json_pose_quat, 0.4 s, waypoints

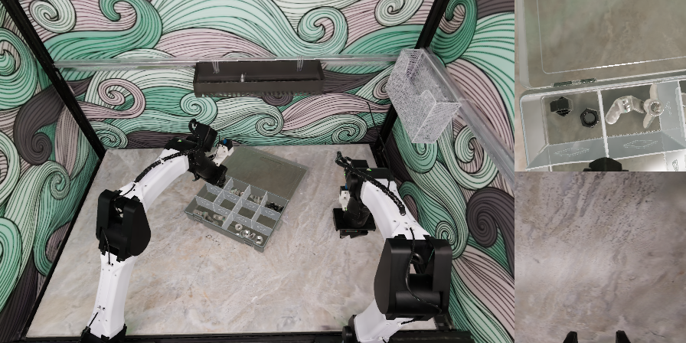R 273 -317 117, 0 1 -100, -3 -100 -1, 26. L 496 57 110, 32 -29 -90, -58 -81 6, 20. Camera -131 -66 881, 65 0 -76, -2 -100 -2
{"right": {"position": [0.273, -0.317, 0.117], "rotation": [0.003, -1.000, 0.016, 0.003], "gripper": 0.026}, "left": {"position": [0.496, 0.057, 0.110], "rotation": [0.093, 0.930, -0.291, 0.203], "gripper": 0.020}}

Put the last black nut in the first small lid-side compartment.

{"right": {"gripper": 0.025}, "left": {"position": [0.536, 0.064, 0.084], "rotation": [0.114, 0.916, -0.304, 0.234], "gripper": 0.000}}
